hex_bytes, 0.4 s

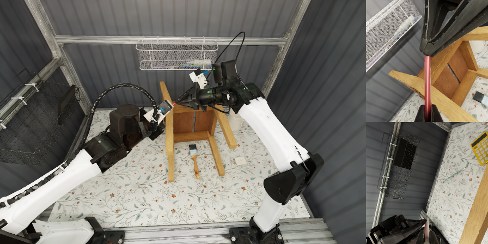R -8 401 481, -89 39 25, 46 84 31, 6. L -68 436 448, 48 23 85, 66 54 -52, 5. Camera 805, 1 73 68, 100 -2 0

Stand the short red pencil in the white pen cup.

8057F47FB8097FF7FEFFF80C8158057FF7F97FC972
